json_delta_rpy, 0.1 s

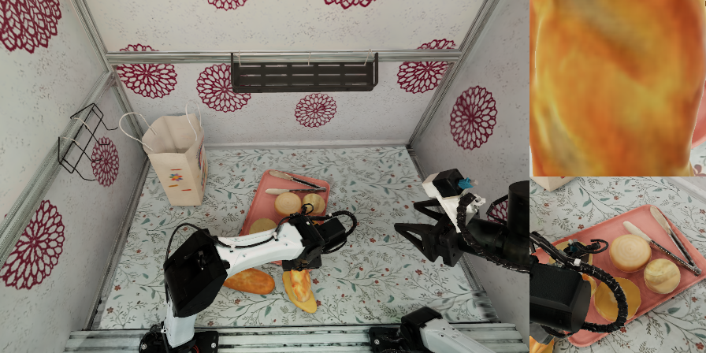R 135 -199 427, 66 54 -52, 66 -75 5, 60. L 197 -19 100, 25 -1 -97, 6 -100 2, 48. Camera -136 78 881, 64 -1 -77, -2 -100 -1

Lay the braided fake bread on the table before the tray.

{"right": {"grip": 0.64}, "left": {"position": {"x": 1.3, "y": -15.6, "z": 0.3}, "rotation": {"roll": 0.0, "pitch": 0.0, "yaw": -1.0}, "grip": 0.45}}
